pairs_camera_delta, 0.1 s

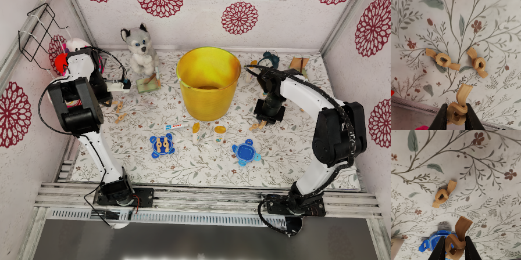R 267 -31 913, 1 49 87, 93 32 -19, 20. L -363 -114 970, 0 49 87, 35 82 -46, 19. Camera 873, -1 -49 -87

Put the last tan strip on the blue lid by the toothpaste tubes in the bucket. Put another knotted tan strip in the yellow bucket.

R: position x=+2 y=-1 z=-13 rotation rx=-0.1 ry=+0.0 rz=+0.1 grip=-8 | L: position x=+3 y=-3 z=-17 rotation rx=+0.1 ry=+0.1 rz=+0.0 grip=-7
